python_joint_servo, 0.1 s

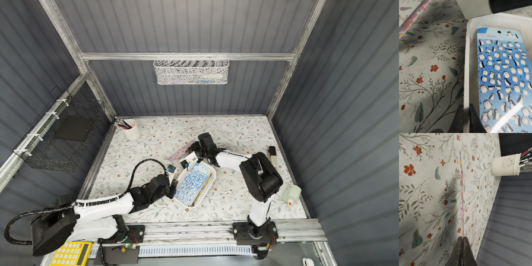R joints 33 104 60 6 -20 -96, 376 9 103, 43 69 -57, 44 39 81, 3. L joints -55 69 23 4 -14 -19, 216 68 67, 61 -46 -65, -53 -84 10, 6. Camera -126 -47 876, 64 -1 -77, -2 -100 0
right.servo_j([0.575, 1.818, 1.054, 0.110, -0.352, -1.677])
right.gripper.move(0.003)
left.servo_j([-0.958, 1.212, 0.409, 0.078, -0.239, -0.331])
left.gripper.move(0.006)

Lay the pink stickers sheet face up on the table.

right.servo_j([0.612, 1.925, 1.171, 0.180, -0.339, -1.644])
right.gripper.move(0.000)
left.gripper.move(0.000)
